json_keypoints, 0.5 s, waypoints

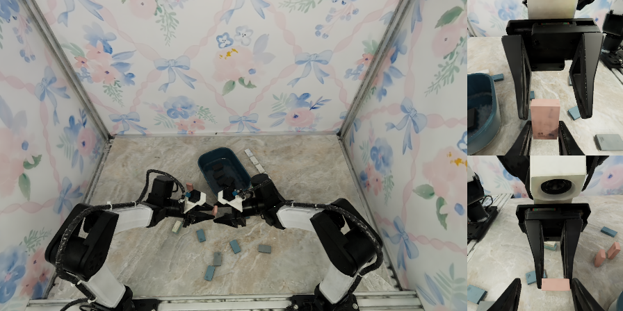R 268 21 133, -1 95 -31, 100 0 -2, 53. L 277 46 116, -1 -96 -29, -100 2 0, 23. Camera -113 -22 907, 63 -2 -78, -2 -100 0
{"right": {"points": [268.7, -92.8, 170.7, 231.0, 21.1, 134.0, 304.3, 21.3, 132.5]}, "left": {"points": [278.4, 160.6, 150.9, 255.1, 46.2, 115.8, 298.4, 45.5, 115.9]}}

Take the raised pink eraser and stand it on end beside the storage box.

{"right": {"points": [275.3, -90.1, 174.1, 240.7, 24.8, 137.7, 313.3, 23.8, 137.9]}, "left": {"points": [278.4, 160.6, 150.9, 261.4, 46.1, 115.8, 292.1, 45.7, 115.9]}}
